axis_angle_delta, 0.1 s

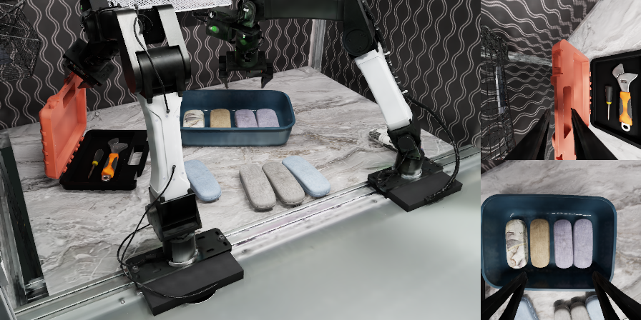R 384 -55 167, 36 -18 -92, -44 -90 0, 94. L 454 368 235, 65 37 -67, -36 -62 -69, 33. Camera -608 517 667, 73 -41 -55, -48 -87 1

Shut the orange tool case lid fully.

right position: 0.0 0.0 0.0; gripper: 9.4
left position: 2.3 1.2 -2.0; rotation: 0.26 -0.66 0.70 1.5; gripper: 3.3
